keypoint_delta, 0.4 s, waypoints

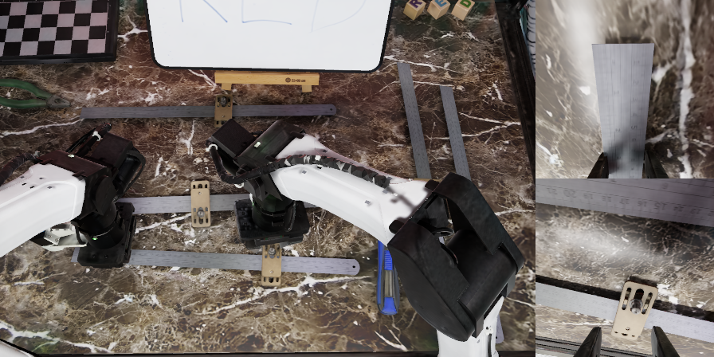R 15 787 211, -4 98 -21, 98 8 19, 36. L -227 824 200, 1 99 -15, 5 15 99, 27. Camera 839, 2 93 38, 100 -2 0

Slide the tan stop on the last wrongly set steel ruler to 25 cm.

R500531500519499489510493487 L500501499494496472496504526
